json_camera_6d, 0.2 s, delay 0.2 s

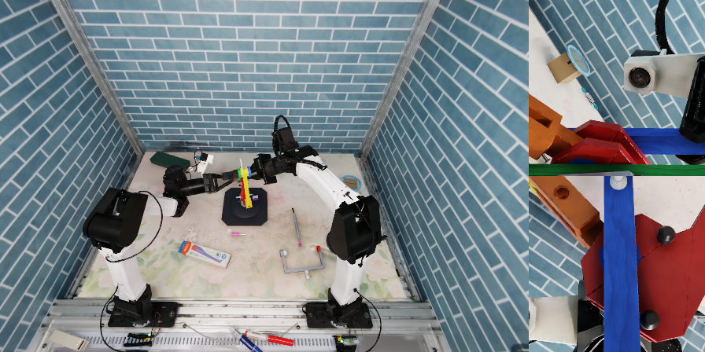R -55 -2 817, -79 25 56, 23 97 -11, 13. L -125 15 855, 97 -19 16, 13 -14 -98, 24. Camera 861, 1 -65 -76
{"right": {"position": [-0.055, -0.002, 0.817], "rotation": [0.568, -0.045, 0.822, 0.233, 0.966, -0.108], "gripper": 0.013}, "left": {"position": [-0.125, 0.015, 0.855], "rotation": [-0.209, -0.971, 0.115, 0.129, -0.143, -0.981], "gripper": 0.024}}

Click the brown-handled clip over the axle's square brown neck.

{"right": {"position": [-0.055, -0.002, 0.817], "rotation": [0.568, -0.044, 0.822, 0.233, 0.966, -0.109], "gripper": 0.000}, "left": {"position": [-0.146, 0.021, 0.850], "rotation": [-0.195, -0.974, 0.114, 0.120, -0.139, -0.983], "gripper": 0.023}}
